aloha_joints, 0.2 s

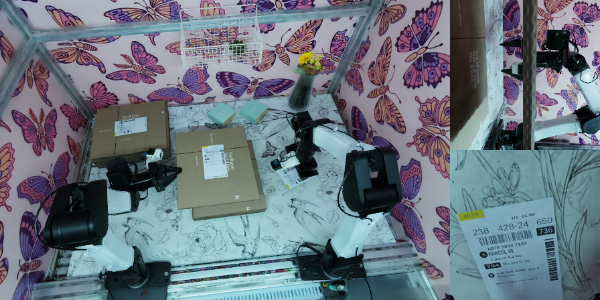R joints 8 108 75 -57 1 -95, 337 -256 57, 0 0 -100, 97 24 0, 94. L joints 7 98 24 57 82 -75, 298 172 148, 26 -96 -4, 3 -3 100, 6. Camera -82 12 876, 53 0 -85, -4 -100 -3
[0.128, 1.708, 0.422, 1.000, 1.424, -1.304, 0.07, 0.144, 1.883, 1.313, -0.994, 0.009, -1.666, 0.99]

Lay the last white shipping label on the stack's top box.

[0.128, 1.707, 0.427, 0.980, 1.428, -1.284, 0.00, 0.130, 1.900, 1.290, -0.966, 0.010, -1.788, 1.00]
